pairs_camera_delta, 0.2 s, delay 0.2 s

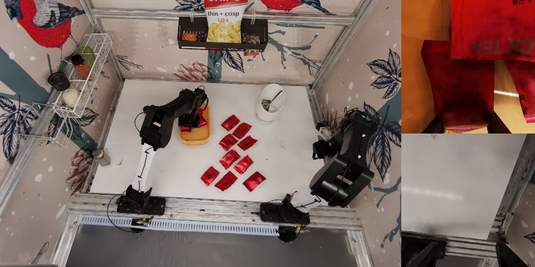R 505 95 891, 0 52 86, 99 -10 6, 61. L -72 -35 1120, -19 45 87, 98 9 17, 42. Camera 974, 0 -51 -86

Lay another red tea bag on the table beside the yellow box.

R: position x=+0 y=+0 z=+0 grip=-1 | L: position x=+11 y=-41 z=-84 rotation rx=-4.2 ry=+8.9 rz=-5.6 grip=-2
